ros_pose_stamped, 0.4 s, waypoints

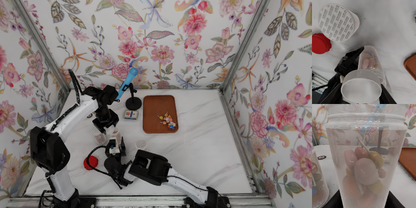R 317 146 59, 100 7 2, 7 -100 0, 54. L 314 163 177, 0 -2 -100, 73 -68 1, 55. Camera -131 -63 894, 64 -1 -76, -1 -100 0
right_pose: {position: {x: 0.3170, y: 0.1462, z: 0.0588}, orientation: {x: -0.699, y: -0.026, z: -0.714, w: 0.026}}
right_gripper: {position: 0.0537}
left_pose: {position: {x: 0.3142, y: 0.1634, z: 0.1768}, orientation: {x: 0.916, y: 0.400, z: -0.005, w: 0.006}}
left_gripper: {position: 0.0551}

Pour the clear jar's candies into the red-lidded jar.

right_pose: {position: {x: 0.3138, y: 0.1313, z: 0.1037}, orientation: {x: -0.701, y: -0.035, z: -0.712, w: 0.021}}
right_gripper: {position: 0.0353}
left_pose: {position: {x: 0.2941, y: 0.2292, z: 0.1845}, orientation: {x: 0.915, y: 0.403, z: -0.005, w: 0.004}}
left_gripper: {position: 0.0397}
